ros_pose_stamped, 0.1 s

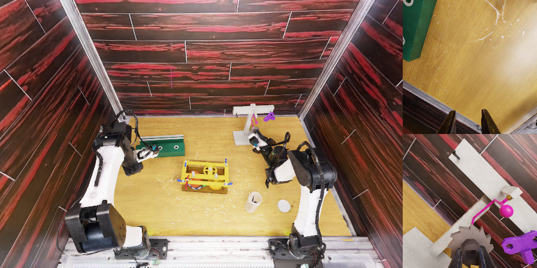R 481 -211 148, 95 29 8, 16 -70 70, 18. L 268 337 183, 19 1 -98, -85 -51 -16, 23. Camera -124 62 885, 63 0 -77, 0 -100 -1
right_pose: {position: {x: 0.4810, y: -0.2108, z: 0.1479}, orientation: {x: 0.583, y: 0.346, z: 0.714, w: 0.173}}
right_gripper: {position: 0.0180}
left_pose: {position: {x: 0.2682, y: 0.3373, z: 0.1833}, orientation: {x: -0.865, y: 0.493, z: -0.081, w: 0.049}}
left_gripper: {position: 0.0234}

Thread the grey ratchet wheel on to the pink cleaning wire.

right_pose: {position: {x: 0.4874, y: -0.2103, z: 0.1426}, orientation: {x: 0.586, y: 0.349, z: 0.711, w: 0.170}}
right_gripper: {position: 0.0000}
left_pose: {position: {x: 0.2680, y: 0.3374, z: 0.1831}, orientation: {x: -0.865, y: 0.493, z: -0.080, w: 0.050}}
left_gripper: {position: 0.0236}
